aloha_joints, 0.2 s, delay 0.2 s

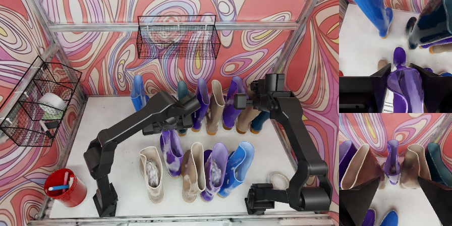R joints 0 70 75 -45 0 0, 351 -304 288, 76 0 -65, 0 -100 0, 86. L joints -58 100 109 -89 -25 -66, 241 59 254, 44 9 -89, 19 -98 -1, 38. Camera -208 43 874, 64 0 -77, -1 -100 -1
[-1.007, 1.742, 1.900, -1.555, -0.434, -1.156, 0.44, 0.003, 1.224, 1.303, -0.789, 0.000, 0.006, 1.00]

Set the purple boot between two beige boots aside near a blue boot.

[-1.007, 1.739, 1.909, -1.559, -0.439, -1.152, 0.00, 0.003, 1.224, 1.303, -0.789, 0.000, 0.006, 1.00]
